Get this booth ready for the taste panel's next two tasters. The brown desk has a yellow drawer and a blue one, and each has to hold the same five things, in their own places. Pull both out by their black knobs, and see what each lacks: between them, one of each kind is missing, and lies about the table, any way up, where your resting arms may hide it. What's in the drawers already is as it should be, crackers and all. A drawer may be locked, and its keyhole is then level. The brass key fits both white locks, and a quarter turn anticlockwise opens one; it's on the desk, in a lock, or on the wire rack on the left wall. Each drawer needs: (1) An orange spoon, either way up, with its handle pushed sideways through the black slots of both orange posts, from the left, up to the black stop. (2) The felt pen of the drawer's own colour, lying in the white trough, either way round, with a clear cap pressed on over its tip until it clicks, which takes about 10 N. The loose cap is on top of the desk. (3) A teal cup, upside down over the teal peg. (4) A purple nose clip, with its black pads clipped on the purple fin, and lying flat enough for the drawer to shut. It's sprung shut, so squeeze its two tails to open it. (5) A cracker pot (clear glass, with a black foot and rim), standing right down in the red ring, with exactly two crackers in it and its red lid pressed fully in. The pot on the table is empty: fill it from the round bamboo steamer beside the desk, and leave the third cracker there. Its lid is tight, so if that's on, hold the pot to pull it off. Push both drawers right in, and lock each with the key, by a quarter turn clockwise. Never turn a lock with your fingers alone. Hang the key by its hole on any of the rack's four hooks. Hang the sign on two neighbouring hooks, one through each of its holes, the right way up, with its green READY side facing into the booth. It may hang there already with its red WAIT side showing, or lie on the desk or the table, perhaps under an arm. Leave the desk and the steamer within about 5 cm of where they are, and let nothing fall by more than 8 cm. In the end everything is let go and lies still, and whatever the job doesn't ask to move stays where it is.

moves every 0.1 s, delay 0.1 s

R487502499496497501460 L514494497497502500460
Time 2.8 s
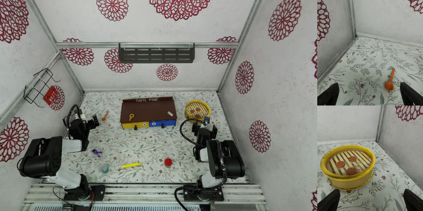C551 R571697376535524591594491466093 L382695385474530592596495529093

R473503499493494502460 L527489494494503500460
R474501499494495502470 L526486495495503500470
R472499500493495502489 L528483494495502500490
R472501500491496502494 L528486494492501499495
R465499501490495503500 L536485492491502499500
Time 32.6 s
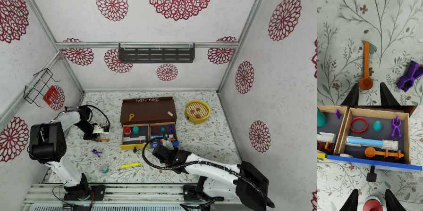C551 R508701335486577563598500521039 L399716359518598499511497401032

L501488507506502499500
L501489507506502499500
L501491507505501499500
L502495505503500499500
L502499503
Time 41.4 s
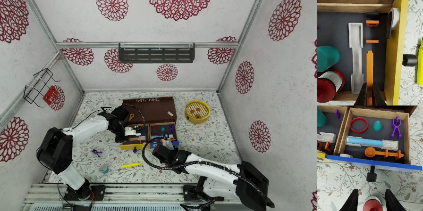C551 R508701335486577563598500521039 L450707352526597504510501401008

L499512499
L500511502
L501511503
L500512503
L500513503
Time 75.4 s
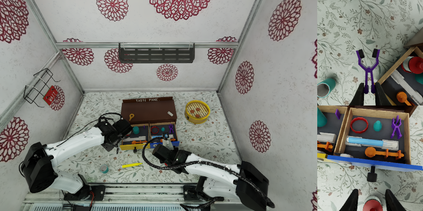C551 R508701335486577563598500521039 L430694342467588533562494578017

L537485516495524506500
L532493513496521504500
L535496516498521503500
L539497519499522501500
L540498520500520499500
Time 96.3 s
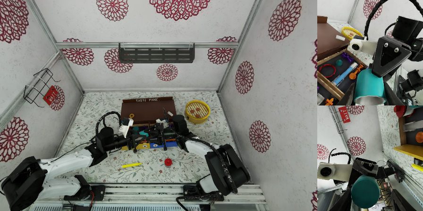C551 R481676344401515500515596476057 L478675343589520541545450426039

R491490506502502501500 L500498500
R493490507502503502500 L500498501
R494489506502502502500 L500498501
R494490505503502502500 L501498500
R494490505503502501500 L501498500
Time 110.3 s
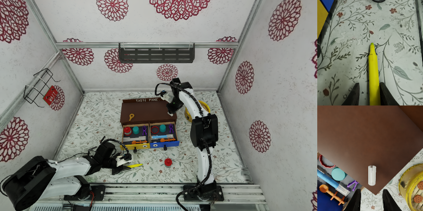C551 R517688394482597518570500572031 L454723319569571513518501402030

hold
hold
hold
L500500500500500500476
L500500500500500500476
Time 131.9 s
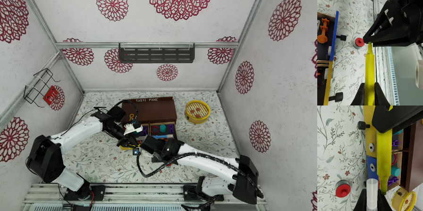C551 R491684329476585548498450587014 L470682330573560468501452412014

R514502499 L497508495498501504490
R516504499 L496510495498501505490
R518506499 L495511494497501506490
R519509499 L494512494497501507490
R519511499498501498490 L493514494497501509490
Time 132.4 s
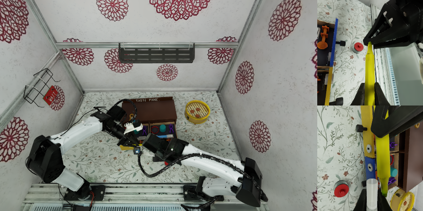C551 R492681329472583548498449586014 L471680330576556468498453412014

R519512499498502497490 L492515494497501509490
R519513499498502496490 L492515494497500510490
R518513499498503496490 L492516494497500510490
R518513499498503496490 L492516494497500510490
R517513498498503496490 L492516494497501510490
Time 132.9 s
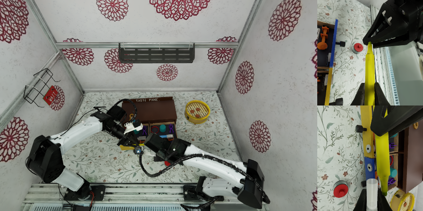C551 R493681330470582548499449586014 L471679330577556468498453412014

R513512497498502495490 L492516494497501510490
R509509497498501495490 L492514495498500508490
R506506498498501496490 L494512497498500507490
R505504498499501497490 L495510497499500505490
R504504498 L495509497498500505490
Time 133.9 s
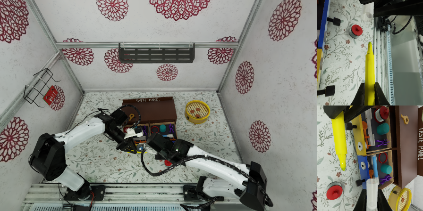C551 R494680333470578555505444583014 L467688326565566462505447416014

R508515488493497493490 L508484509505500492490
R507513490494497493490 L506486506503500493490
R506510493496498495490 L504489503502500495490
R504505495498499497490 L501494500501500497490
R502502498 L501496499
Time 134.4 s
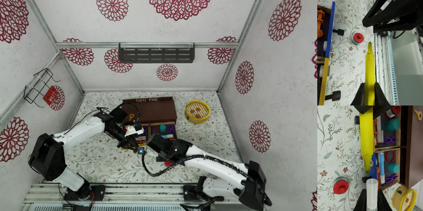C551 R496683330473583549500450586014 L469685328569563465502451413014

hold
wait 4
R498499499
R495497499
R493497499
R491497500
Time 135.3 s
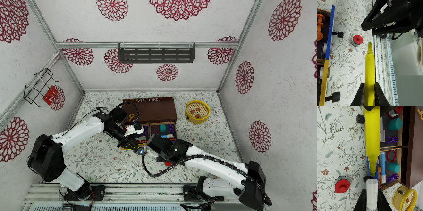C551 R496684329474584547499451587014 L470683328571562466501451413014

R489495501
R486493502
R484491502501501503490
R482491502502500504490
R480490502502500505490
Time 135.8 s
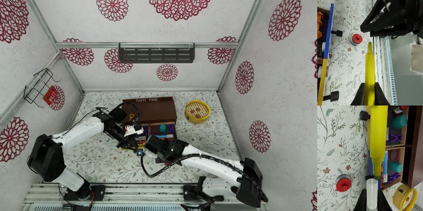C551 R496686329479586547497452587014 L469684328570562465501450413014

R479489502502500507490
R480487502502500508490
R482486503502500508490
R485488504502501507490 L499502499
R487489504502501506490 L498502498
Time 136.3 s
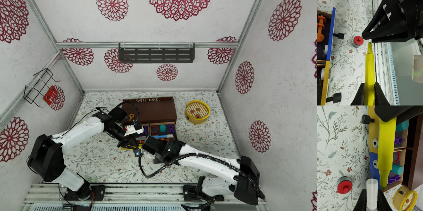C551 R494686328478586546496452588014 L470683329571562467500452412014

R487489504502501506490 L498502498
R488489504502501506490 L498502498
R489489505503501506490 L498502498
R492490506503502505490 L498502498
R493491506503502505490 L498502498
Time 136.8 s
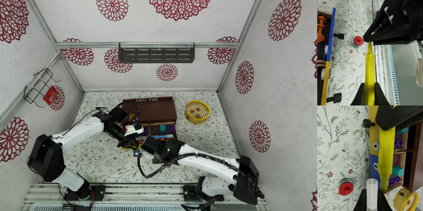C551 R492685327477586545496453588014 L470683329572561467500452412014

R495492506503501504490 L498503498
R496493505503501503490 L498503497
R496494505503501502490 L498504497
R496494504503501502490 L498504497
R497494505503501502490 L498504497
R497494505503501502490 L498504497
R497495505503501502490 L498504497
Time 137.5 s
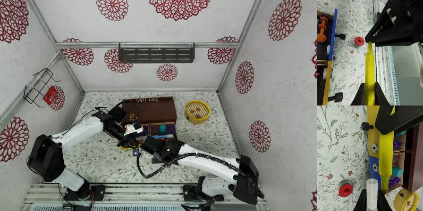C551 R491685327475586545497453588014 L470683330572561467501452412014

R498495505503501502490 L498503497
R498495505503501502490 L498503497
R498495505502501502490 L498503497
R498496504 L498503497
R498496504 L498503497
R499496504 L498503497
R499496504 L498504497
R499496504 L498504497
R500497503 L498504496
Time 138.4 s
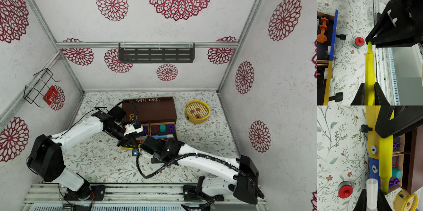C551 R490684328474585546498452588014 L470682330572561468501453412014

R501497503 L498505496498500502490
R501498502 L498505496498500502490
R501498502 L498505496497500502490
R502499502 L498506496497500502490
R502499502 L498506496497500502490
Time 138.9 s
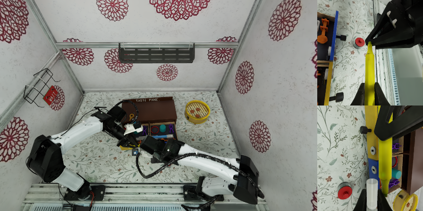C551 R490684328473585546498452588014 L470682330573561468501453412014

R502499502 L498506496497500502490
R502499501 L498507496497501502490
R502499501 L497507495497501503490
L497507495497501503490
R507500500 L497507495497501503490
R511500500 L497507495497501503490
R514500500 L498507495497501503490
R513501499 L497508494497501503490
R513504497 L496511493496501505490
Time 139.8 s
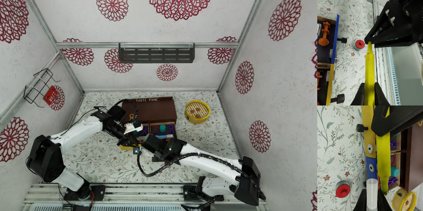C551 R492682329474584548500451587014 L470680331574559469500453412014

R512506496 L495513494497501506490
R513507495 L494515494497500507490
R513508495 L494515495497500507490
R511509494 L494516495498500507490
R507510494 L494516495497500508490
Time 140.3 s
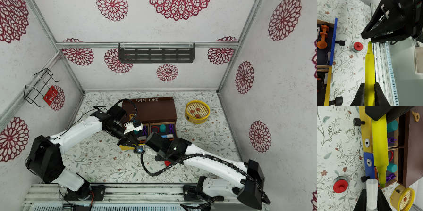C551 R496681330474583549500449586014 L471679330576557468498453412014

R504510493498498499490 L493517495498500508490
R501516484494495498490 L496513500499500505490
R505533474487492491490 L504499509503499497490
R509542470483491488490 L508492511505500493490
R510543470483491487490 L508490510505500493490
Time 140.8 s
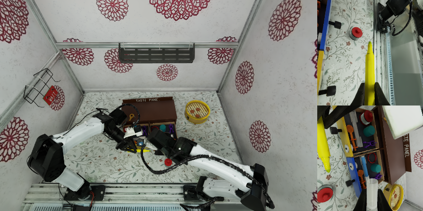C551 R495672337470572562512438578014 L467686326567565464504448415014

R510541471483492488490 L507490508503500493490
R509534474485493489490 L506491506502500494490
R508523479488494492490 L506491504501500495490
R507514485491496495490 L504493502501500496490
R506509489493497497490 L502495501
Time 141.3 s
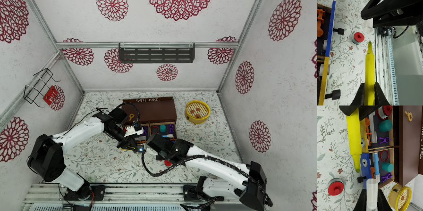C551 R496680332473580554503445584014 L469685328569564466502451413014

R504506493496498498490 L501497499
R503502497
R502500500
R501498502
R500498502
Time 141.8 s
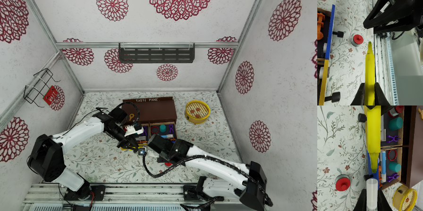C551 R497683329474584547498451587014 L470684328571562466501451413014

R500498502
R499498502
R499498502
R499498501
R499498502
R499498502
R499498502
R499499501
R496498502
R493497502
R491497502
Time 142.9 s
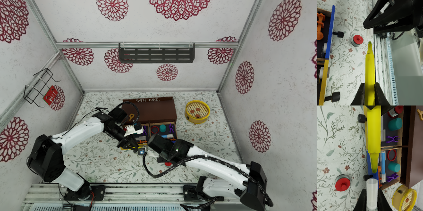C551 R497683329474584547498451587014 L470683328571562466501451413014

R489497503
R486496503
R484493503
R485491503502502503490
R483490501501501504490
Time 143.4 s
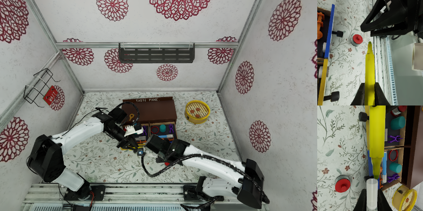C551 R496685329477585547497451587014 L469683328571562466501450413014

R480489500501500505490
R479488501501500505490
R480487501501500505490 L500502501
R483486501501500506490 L500503501
R486487502501501506490 L499503501
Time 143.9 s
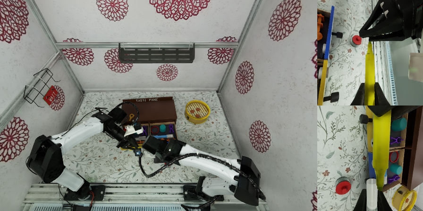C551 R494686329478585547497451587014 L470683328571561466501451413014

R487487502501500505490 L499504500
R488487502501500505490 L498504500
R488488502501500505490 L498504500
R489488502501500505490 L498504499
R492490503502501504490 L497505499498500503490
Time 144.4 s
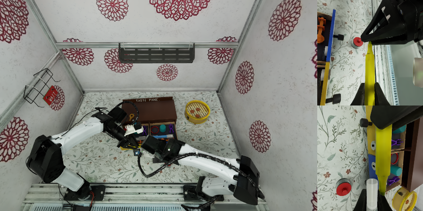C551 R492685328477585546497452587014 L470682329572561467500452412014

R495492504502502503490 L498505497498501503490
R497494505502502502490 L498505496498501503490
R498495505502502502490 L498505496498501503490
R499496504502501502490 L498506496498501503490
R498496504 L498506496498501503490
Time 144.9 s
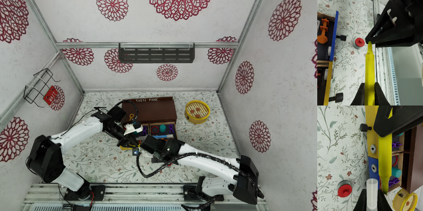C551 R491684328475585546498452588014 L470682330573560468501453412014

R498496504 L498505496498501503490
R498496504 L497505495498501503490
R498496504 L497505495498500503490
R498496503 L498505496498500503490
R498496504 L498505496498500503490
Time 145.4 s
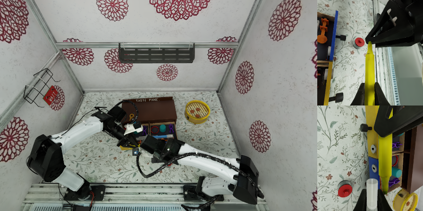C551 R491684328475585546498452588014 L470682330573561468501453412014

R499496504 L498505496498500502490
R499496504 L498504496498500502490
R499496503 L498504496498500502490
R498496503 L498504496498500502490
R499497503 L498504496498500502490
R504497503 L498504496498500502490
R508496504 L498504496498500502490
R511497504 L498504496498500502490
R511498503 L498505496498500502490
R510498502 L497506496498500503490
R510499502 L497507496498500503490
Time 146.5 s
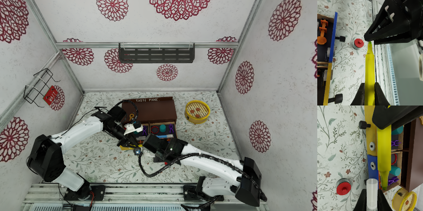C551 R493683328474585546497452587014 L470682330573559467500452412014

R511500502 L497507496498500504490
R511500502 L496507496498500504490
R509500500 L496508497499500504490
R506501500 L496508496498500504490
R503506495 L500503499
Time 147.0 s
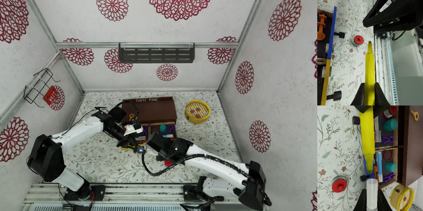C551 R496679332472580552503446584014 L468685328569563465503449414014

R508523485491496491490 L506489510505499493490
R512531481488496487490 L509484513507499490490
R513533480487496486490 L509484512506499490490
R514532480488496487490 L509484509506499491490
R514529481489496488490 L507485507504499492490
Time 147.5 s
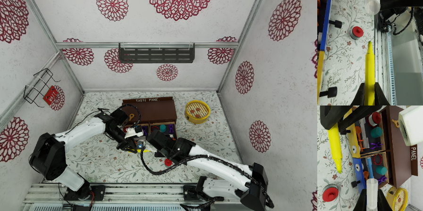C551 R494676334468576557507442581014 L468687327567565464504448414014

R514523482490497490490 L505487505503499494490
R513521485492497491490 L503491503501499496490
R512517488494498492490 L501496501
R510512492496499494490
R507508495498499496490
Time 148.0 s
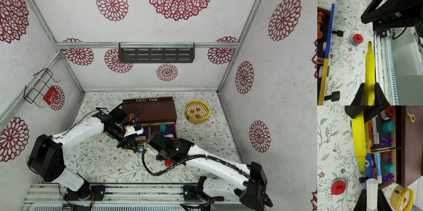C551 R496681331472582550501449586014 L469684328571562466501451413014

R503503499
hold
R499498502
R499497502
R499497502
R499497502
R499498502
R499498501
R499498501
R499498502
R499498502
R496496500
R493494499
R490494499
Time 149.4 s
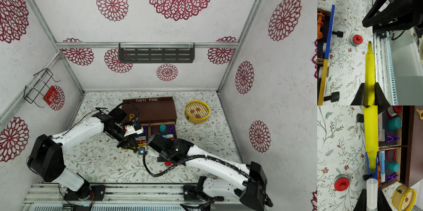C551 R497683329474584548498450587014 L469684328571561466501450413014

R489493500
R488492502
R487491502
R486492501
R485493499
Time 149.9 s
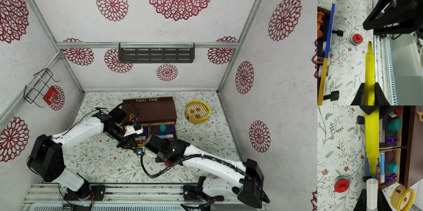C551 R495683329475584549498449586014 L469684328571562466502450414014

R486495499
R486495499
R489495499
R491495499
R494495499498502502490
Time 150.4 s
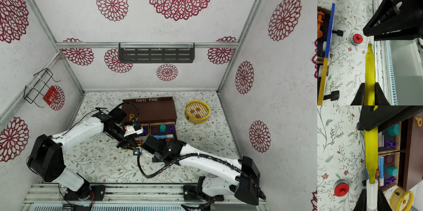C551 R491682329475584549497449586014 L469684328571562466502450413014

R495495499498502502490
R495495499
R496495499
R497496498
R497496498
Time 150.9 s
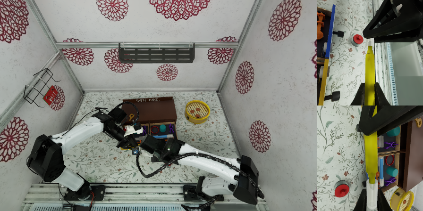C551 R491682329475584549498449586014 L469684328571562466501451413014

R498497499
R498497499
R498498500 L499502500
R497498500 L499502500
R497498500 L499502500
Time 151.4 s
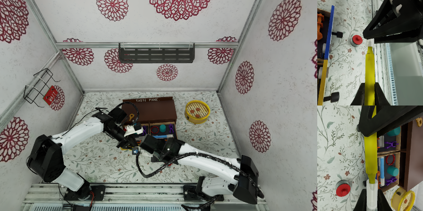C551 R491682329475584548499450587014 L469683328571561466501450413014

R498498501 L499502500
R498498501 L499502500
R498498501 L499502500
R498498501 L499502500
R498498501
R498498501
R492498501
R486498500
R480499500
R476498500501500503490
R471496501502500504490 L502500502
R467496501502499506490 L503499502
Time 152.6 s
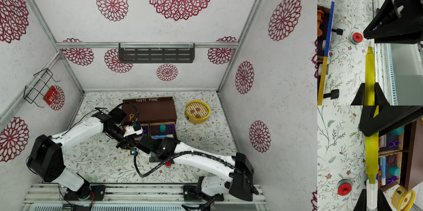C551 R490683328480586547498452588014 L468684328570563465502450413014

R468495500502498507490 L504498503
R470494500502497509490 L506497502
R472493500502497510490 L508497502
R472492500502496510490 L508496502500500497490
R477492500503496510490 L508496502500500497490
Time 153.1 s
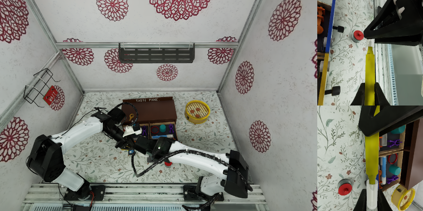C551 R488684329484587547498452588014 L467685328569564466503450413014

R481492501503496510490 L508496502500500497490
R485492501503496510490 L508496502500500497490
R485492501503496510490 L508496502500500497490
R487492501503496510490 L508497503
R490494501502496509490 L507498503
R492495502502496509490 L507498503
R495496502502496509490 L506499504
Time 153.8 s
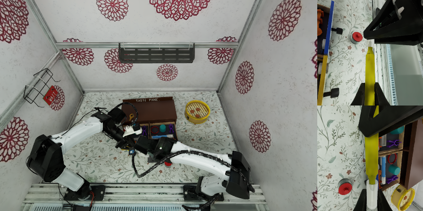C551 R489683328482586547498452588014 L468684328570562465501450413014

R494496502502497508490 L504499504
R492497502502497507490 L502500503
R491498502502497506490 L500501503
R491498501502497506490 L500501503
R491498501502498507490 L500501502
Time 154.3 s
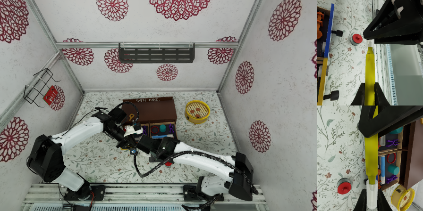C551 R490682328481586547498451587014 L469683328570562465501450413014

R490498501502498507490 L500501502
R490497501501498506490
R490497501501498505490
R491496501501499505490
R494497501500500504490
